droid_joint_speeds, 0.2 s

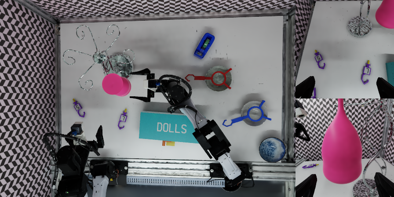R joints 34 141 91 70 -53 16, 413 147 178, 2 98 19, 100 -2 -2, 93. L joints 10 43 52 -53 6 7, 234 326 219, 70 0 -71, 0 -100 0, 93. Camera 377 -4 1071, -2 10 -99, -1 -100 -10

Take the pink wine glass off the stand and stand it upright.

[0.13, 0.14, 0.38, -0.24, 0.11, -0.04, 0.00, 0.00, 0.00, 0.00, 0.00, 0.00, 0.00, 0.00]
